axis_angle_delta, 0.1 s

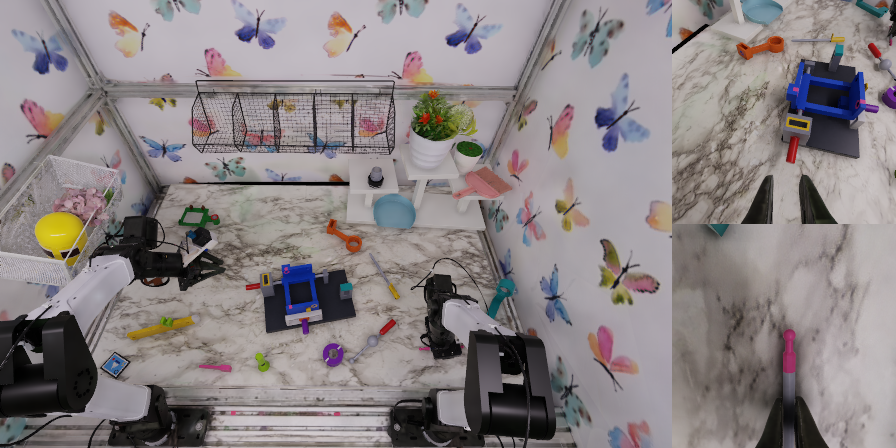R 180 -358 17, 2 -26 -97, -100 -6 -1, 7. L 318 212 174, 34 -74 -57, -91 -42 0, 21. Camera -125 -75 881, 63 -1 -77, 0 -100 1

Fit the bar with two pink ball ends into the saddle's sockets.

right position: -0.6 0.2 0.9; rotation: 0.06 0.97 0.25 1.7; gripper: 0.0
left position: 0.0 0.0 0.0; rotation: -0.12 -0.70 -0.70 0.1; gripper: 2.1
